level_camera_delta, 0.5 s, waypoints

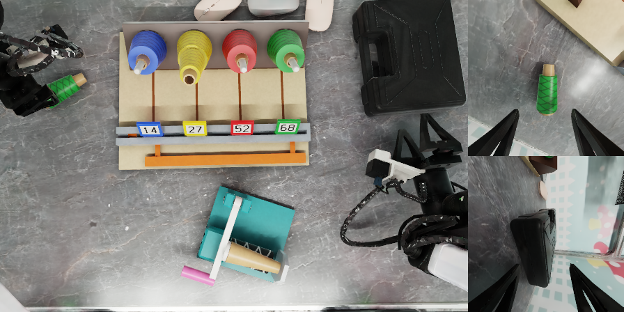R 370 642 118, -12 22 97, 6 -97 23, 72. L -342 642 199, 11 99 11, 58 2 -81, 76. Camera 719, 3 99 10, 100 -3 0

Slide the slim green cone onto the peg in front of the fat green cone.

R500500500500500500499 L510544506500504499501
